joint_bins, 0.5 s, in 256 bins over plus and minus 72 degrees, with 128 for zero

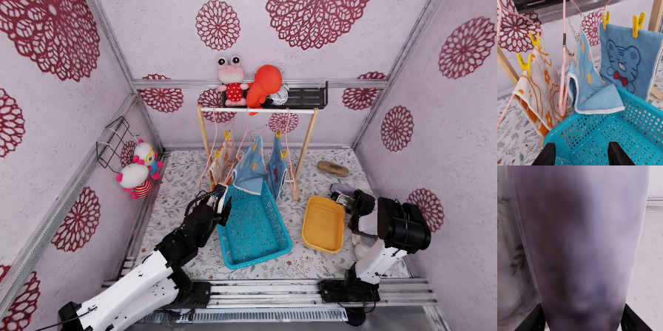R joints -18 103 25 51 8 -84, 377 -451 55, 80 -40 -45, 38 -23 89, 61. L joints -44 43 35 -11 -24 2, 255 149 268, 91 -32 -28, -37 -91 -18, 47. Camera -129 63 896, 64 0 -76, -1 -100 0

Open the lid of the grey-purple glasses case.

128 128 128 129 128 128 205 138 135 133 129 140 131 126
